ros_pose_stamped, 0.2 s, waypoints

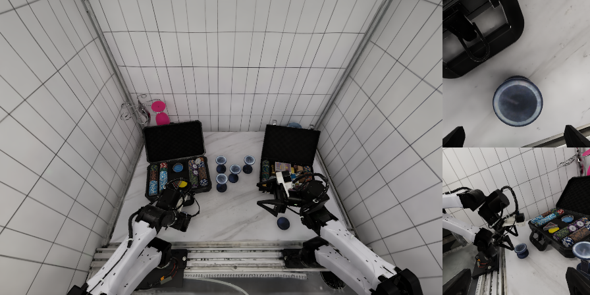R 175 -87 262, 16 99 -1, 93 -15 -34, 92. L 146 250 86, 30 -11 -95, -35 -94 0, 92. Camera -122 66 892, 64 -1 -77, -1 -100 0
right_pose: {position: {x: 0.1750, y: -0.0872, z: 0.2616}, orientation: {x: -0.612, y: -0.359, z: -0.449, w: 0.544}}
right_gripper: {position: 0.0918}
left_pose: {position: {x: 0.1455, y: 0.2498, z: 0.0858}, orientation: {x: 0.971, y: -0.175, z: 0.159, w: 0.026}}
left_gripper: {position: 0.0916}

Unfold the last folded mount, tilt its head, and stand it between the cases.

right_pose: {position: {x: 0.1748, y: -0.0872, z: 0.2616}, orientation: {x: -0.612, y: -0.359, z: -0.449, w: 0.544}}
right_gripper: {position: 0.0925}
left_pose: {position: {x: 0.1426, y: 0.2507, z: 0.0820}, orientation: {x: 0.971, y: -0.180, z: 0.156, w: 0.029}}
left_gripper: {position: 0.0917}
